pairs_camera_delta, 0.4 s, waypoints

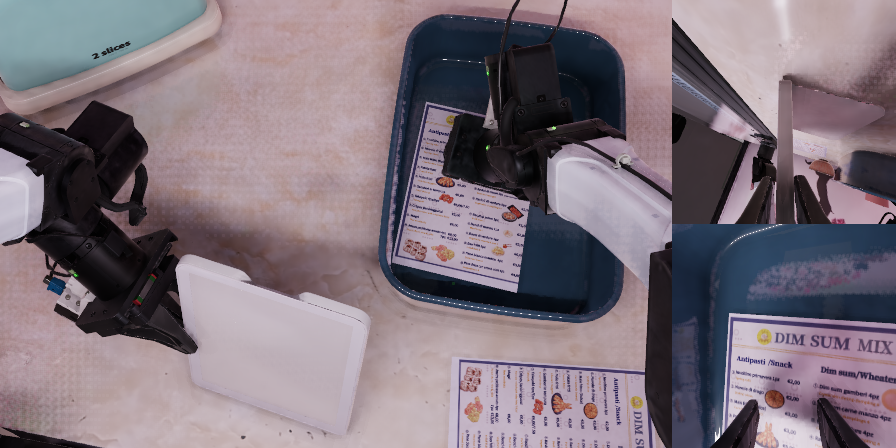R 153 -79 878, -18 -9 98, 95 24 19, 39. L -140 104 728, 57 66 49, 32 -73 61, 14. Camera 808, 0 -38 -93

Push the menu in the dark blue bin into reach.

R: position x=-16 y=+5 z=-5 rotation rx=-5.7 ry=-3.2 rz=-0.5 grip=-1 | L: position x=-2 y=+1 z=+2 rotation rx=+0.4 ry=-1.1 rz=+0.7 grip=-14
